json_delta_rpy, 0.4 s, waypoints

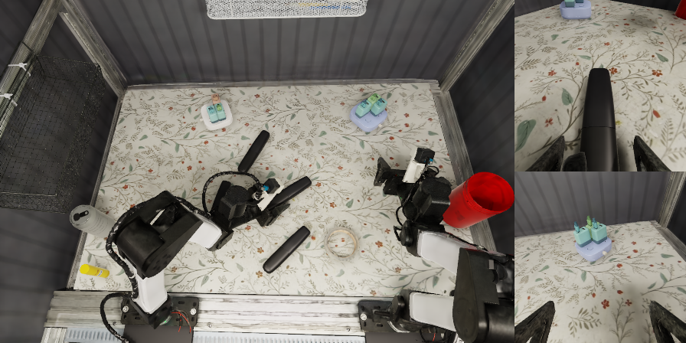R 377 -332 110, 95 0 -31, -4 -99 -13, 90. L 310 -8 25, 50 -76 -42, -84 -55 0, 61. Camera -1 -3 868, 42 7 -90, 2 -100 -6

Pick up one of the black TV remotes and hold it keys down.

{"right": {"position": {"x": 0.0, "y": -0.1, "z": 0.1}}, "left": {"position": {"x": 3.3, "y": -4.1, "z": -4.8}, "rotation": {"roll": -0.3, "pitch": -0.5, "yaw": 0.0}, "grip": 0.66}}
